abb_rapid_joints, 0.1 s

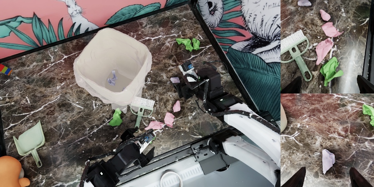R joints 2 66 24 -4 -5 -5, 304 -276 74, 69 12 -71, 17 -98 0, 74. L joints -67 79 33 1 0 2, 129 -25 76, 24 -66 -71, -94 -34 0, 91. Camera 131 -10 750, 26 -10 -96, -36 -93 0
T_ROB_R: MoveAbsJ [2.5,65.6,24.2,-3.8,-5.3,-5.4], vmax, fine, tool0;
T_ROB_R: g_MoveTo 73.9;
T_ROB_L: MoveAbsJ [-67.5,78.6,32.7,1.1,-0.1,2.4], vmax, fine, tool0;
T_ROB_L: g_MoveTo 90.9;

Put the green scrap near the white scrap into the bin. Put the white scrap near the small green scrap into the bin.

T_ROB_R: MoveAbsJ [2.5,66.6,24.0,-2.8,-5.1,-5.4], vmax, fine, tool0;
T_ROB_R: g_MoveTo 74.4;
T_ROB_L: MoveAbsJ [-67.5,78.6,32.7,1.1,-0.2,2.3], vmax, fine, tool0;
T_ROB_L: g_MoveTo 91.0;
